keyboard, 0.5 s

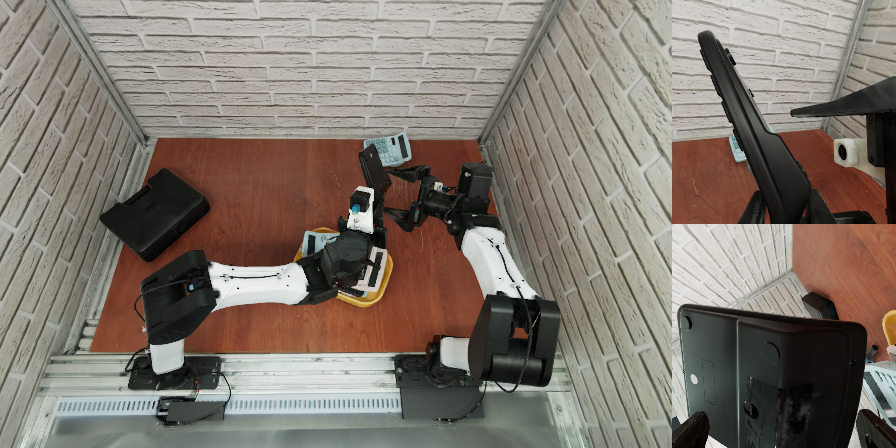R 136 659 471, -86 23 46, -4 86 -51, 92. L 96 644 430, 37 1 93, 92 -17 -36, 24. Camera 911, 2 86 50, 100 -2 0

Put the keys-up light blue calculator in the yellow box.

R> d64 f28 w103 i12 q1 l18 L> a35 f8 s21 i16 e9 j33 x24
